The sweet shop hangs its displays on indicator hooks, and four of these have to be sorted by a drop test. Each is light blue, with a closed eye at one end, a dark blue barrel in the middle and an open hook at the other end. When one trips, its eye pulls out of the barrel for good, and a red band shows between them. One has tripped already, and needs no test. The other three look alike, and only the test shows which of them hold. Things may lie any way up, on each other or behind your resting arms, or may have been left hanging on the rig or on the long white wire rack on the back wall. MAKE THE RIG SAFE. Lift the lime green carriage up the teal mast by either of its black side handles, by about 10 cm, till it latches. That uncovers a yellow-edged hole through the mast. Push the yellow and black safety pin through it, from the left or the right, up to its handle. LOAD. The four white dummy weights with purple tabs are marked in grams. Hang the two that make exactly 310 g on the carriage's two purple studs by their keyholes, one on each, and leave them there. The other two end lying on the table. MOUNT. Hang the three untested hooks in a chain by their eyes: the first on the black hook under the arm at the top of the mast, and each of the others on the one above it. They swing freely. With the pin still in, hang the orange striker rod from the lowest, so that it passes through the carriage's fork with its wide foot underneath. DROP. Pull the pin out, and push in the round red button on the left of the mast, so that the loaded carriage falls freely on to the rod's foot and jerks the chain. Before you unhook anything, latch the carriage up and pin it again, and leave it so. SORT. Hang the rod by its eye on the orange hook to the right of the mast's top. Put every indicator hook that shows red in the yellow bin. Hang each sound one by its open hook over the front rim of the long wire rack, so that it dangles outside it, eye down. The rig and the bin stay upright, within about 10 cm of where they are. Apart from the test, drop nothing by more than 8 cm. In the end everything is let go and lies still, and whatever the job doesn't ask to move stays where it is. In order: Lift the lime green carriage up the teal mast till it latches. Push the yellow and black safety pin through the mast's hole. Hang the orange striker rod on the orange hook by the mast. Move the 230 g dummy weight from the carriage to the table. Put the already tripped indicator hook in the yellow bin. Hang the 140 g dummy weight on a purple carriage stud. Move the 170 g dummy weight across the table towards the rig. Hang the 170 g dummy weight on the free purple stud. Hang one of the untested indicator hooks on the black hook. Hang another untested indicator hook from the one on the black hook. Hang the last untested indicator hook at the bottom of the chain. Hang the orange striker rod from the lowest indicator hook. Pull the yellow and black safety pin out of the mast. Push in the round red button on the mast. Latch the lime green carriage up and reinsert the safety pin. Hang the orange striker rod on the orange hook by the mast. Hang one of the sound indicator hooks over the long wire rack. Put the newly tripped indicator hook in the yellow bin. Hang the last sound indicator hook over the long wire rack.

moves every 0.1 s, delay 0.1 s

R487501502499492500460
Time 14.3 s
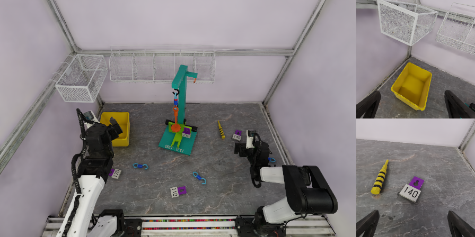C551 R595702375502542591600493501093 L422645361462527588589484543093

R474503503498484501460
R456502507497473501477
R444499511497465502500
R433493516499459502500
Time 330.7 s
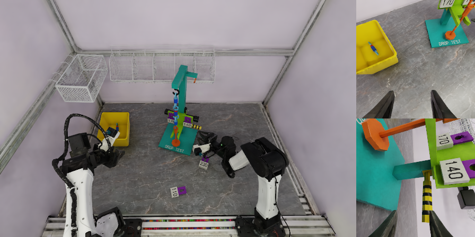C551 R531696383431517571510406532043 L436670343531570564589501455053

R487475471464493524500
R482480471462492525500
R478481472461491525500
R475479478462491525500
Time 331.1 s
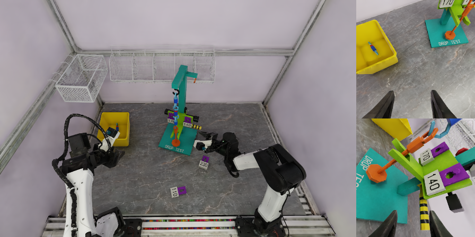C551 R525690375422523559526427563043 L436671343531570564589501455053

R473473483464491526500
R471469489466491526500
R471470492466490526500
R474474499468490525500
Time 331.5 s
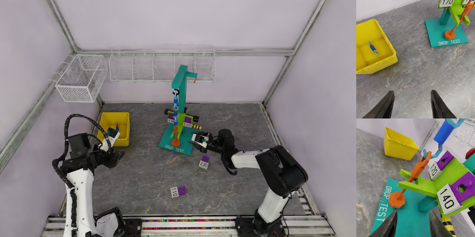C551 R516684372413520544534459585043 L437671343532571563589501454053

R476483503469491522500
R482491507474492518500
R486489509480494516500
R492487510488496512500
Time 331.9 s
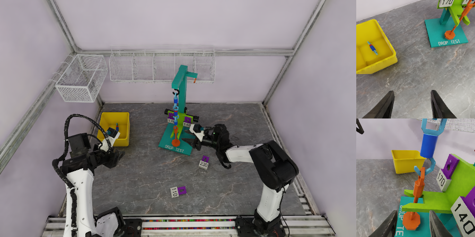C551 R509684374407515533532493594043 L437671343532571563589501454053

R496487510494498509500
R500487507499499507500
R502487506502500505500
R503488504503500504500
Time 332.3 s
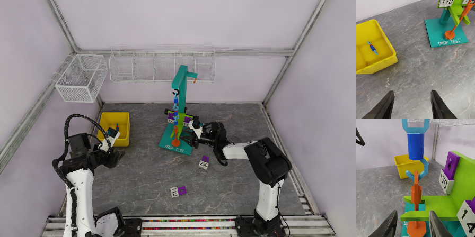C551 R507685376405513530531503595043 L437671343532571563589501454053

R504487505504500503500
R504487505504501503500
R504488505504501503500
R502490503504500502500
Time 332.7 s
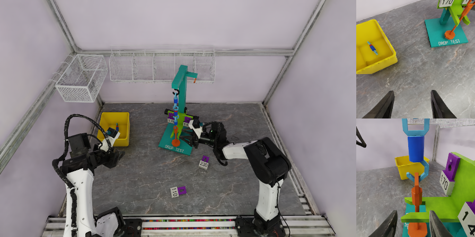C551 R507683376405511530530502595043 L437671343532571563589501454053

R502492503503500502500
R503494503
R503497502
R502499501
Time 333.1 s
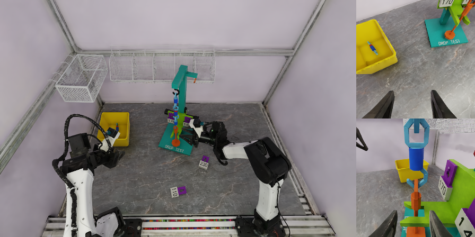C551 R507681377405509530530500595043 L437671343532571563589501454053

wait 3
R493502501
R487503503499499499500
R486503503
R486506504
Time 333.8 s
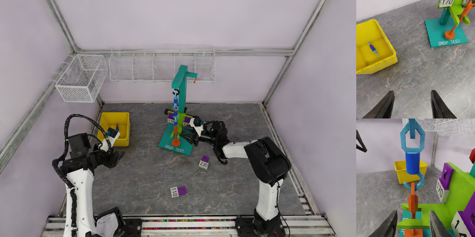C551 R506679378405507530530499595043 L437671343532571563589501454053

R485510501496500498500
R485512501496500498500
R489511501496500498500
R490511502497501498500
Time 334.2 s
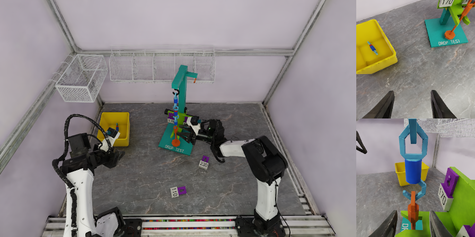C551 R503680378404507528528499596043 L437671343532571563589501454053

R490510503497501498500
R488510503497501498500
R488510502497501498500
R491510501497501498500
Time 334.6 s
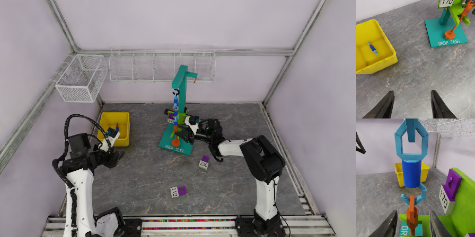C551 R501680379404507528528499596043 L437671343532571563589501454053

R494510500497501498500
R495510500497501498500
R496509500497501498500
R496509500497501498500
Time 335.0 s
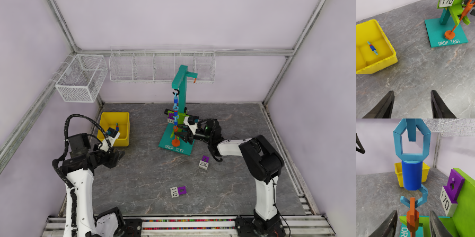C551 R500680379404507528528499596043 L437671343532571563589501454053

R496508500497501498500
R497505500
R499502500
hold
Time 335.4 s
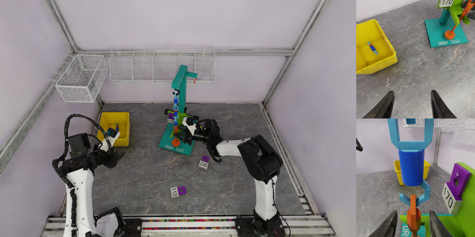C551 R499683379405510528529502596043 L437671343532571563589501454053

hold
hold
R500499500501500501465
R500499500501500501465
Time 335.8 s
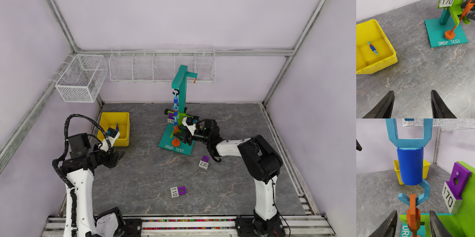C551 R499683379405510528529502596028 L437671343532571563589501454053

R500499500501500501481
R500499500501500501493
R500499500501500501493
R500499500501500500494
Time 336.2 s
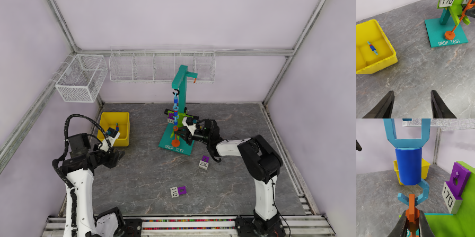C551 R499683380405510529529502596015 L437671343532571563589501454053

hold
hold
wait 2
R500497498496500502490
R500494497491500503490
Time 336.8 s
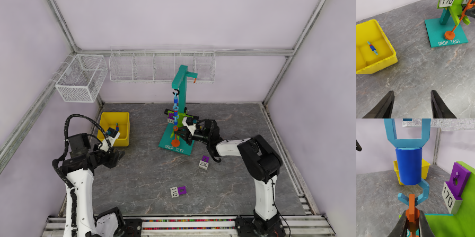C551 R499683380405510529529502596015 L437671343532571563589501454053

R500493496488500504490
R500492495486500505490
R499491494490500504490
R499489493493500503490
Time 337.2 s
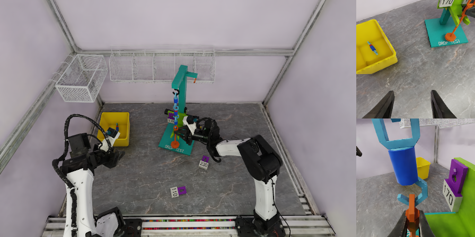C551 R499683380405510529530512595015 L437671343532571563589501454053

R499488492497500502490
R500487492
R501486492
R501484491
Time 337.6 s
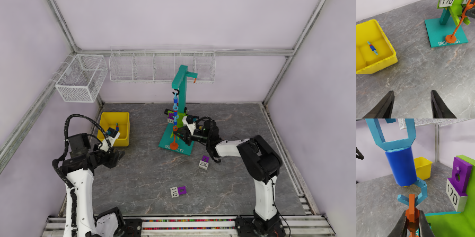C551 R498682378404510528529516594015 L437671343532571563589501454053

R501484491
R500484490
R500485489
R500486487
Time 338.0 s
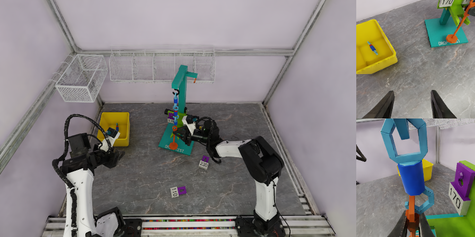C551 R497680377404509528529516594015 L437671343532571563589501454053

R499488483500501501490
R498490480
R497492477
R496491477501499501490
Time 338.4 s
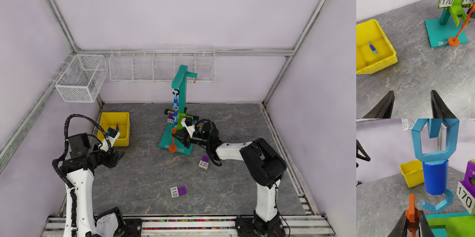C551 R496680372405510528529517594015 L437671343532571563589501454053

R499487484
R501485491502500502490
R503484496502501503490
R503486497502501502490
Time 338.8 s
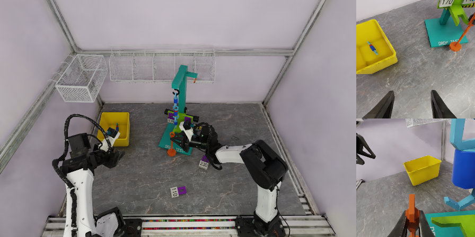C551 R494681368404511527528517594015 L437671343532571563589501454053

R503487497502501502490
R503487496
R502488497
R501492498
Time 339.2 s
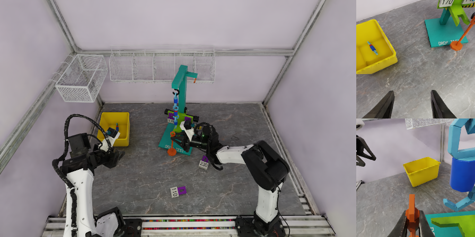C551 R495679368404510528529516594015 L437671343532571563589501454053

R500498499
hold
R500502499
hold
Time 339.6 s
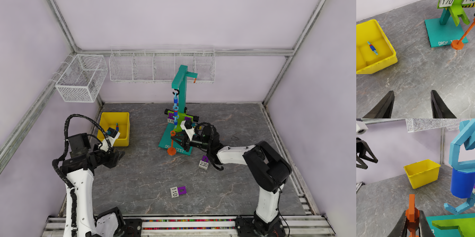C551 R495677367404509528529516594015 L437671343532571563589501454053

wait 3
R506496496498499499490
R512491491496499498490
R522475485495498497490
R529461482494497497490
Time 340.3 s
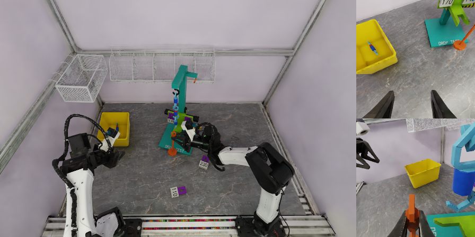C551 R497675365404510528529517594015 L437671343532571563589501454053

R537448489495496497490
R542445497495496496490
R540448513494497495490
R535446525495497495490
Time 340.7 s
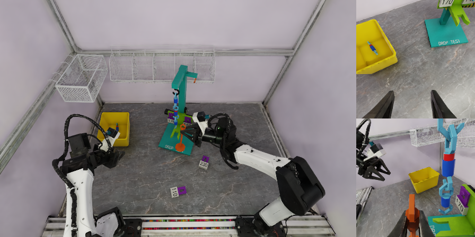C551 R510652364404508528529516594015 L437671343532571563589501454053

R527447536496497495490
R521450543496498495490
R508462544496498495490
R500477543495498495490
